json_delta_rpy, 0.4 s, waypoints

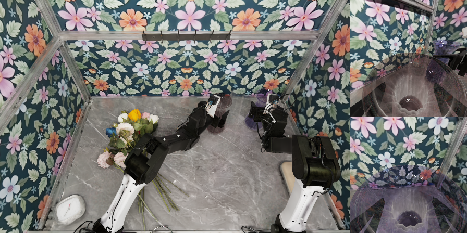R 547 -352 161, 99 -8 -10, -9 -100 -1, 94. L 522 -137 168, 76 -65 -7, -65 -76 0, 94. Camera -119 61 886, 63 0 -77, 0 -100 0

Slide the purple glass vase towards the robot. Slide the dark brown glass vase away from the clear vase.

{"right": {"position": {"x": -0.1, "y": -1.4, "z": -3.9}, "rotation": {"roll": -0.2, "pitch": 0.0, "yaw": 0.1}}, "left": {"position": {"x": 0.8, "y": 0.7, "z": -6.5}, "rotation": {"roll": 0.8, "pitch": 1.4, "yaw": 0.0}}}
